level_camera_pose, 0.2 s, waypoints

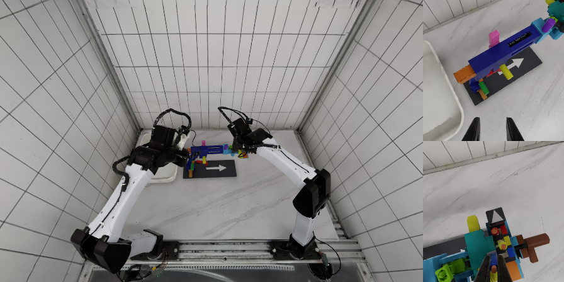R 158 653 541, 13 76 64, 97 4 -24, 6. L -112 592 432, 34 74 58, 87 -2 -48, 21. Camera 893, 0 76 65, 100 0 0
R540663385513576564597504476006 L472648358534574558587498452021

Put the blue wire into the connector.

R540664385513576564597505476000
